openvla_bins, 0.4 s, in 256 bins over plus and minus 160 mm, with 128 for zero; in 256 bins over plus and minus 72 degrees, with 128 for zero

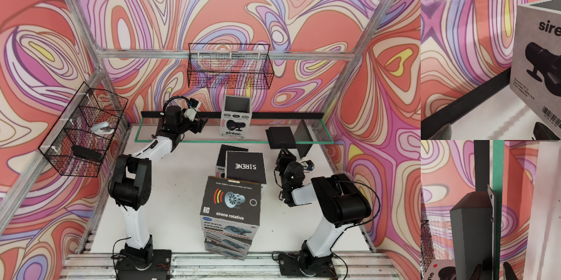R 337 45 933, 13 -73 67, -1 68 74, 17. L -46 -112 941, 58 -43 69, 79 50 -35, 69. Camera 881, 0 -66 -75

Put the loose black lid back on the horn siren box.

126 118 121 129 127 128 156 128 128 128 128 128 128 190
